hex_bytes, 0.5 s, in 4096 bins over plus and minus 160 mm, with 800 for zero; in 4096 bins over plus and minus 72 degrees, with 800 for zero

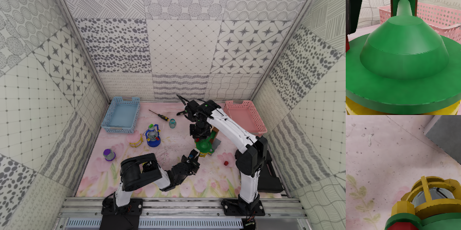R 141 700 406, -1 100 0, 100 1 -5, 21. L 149 770 349, 65 10 75, 75 -1 -66, 4. Camera 886, 1 77 63, 100 -1 0

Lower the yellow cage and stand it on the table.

8038038027F38031F8FFF7FB8037FF800800800FFF
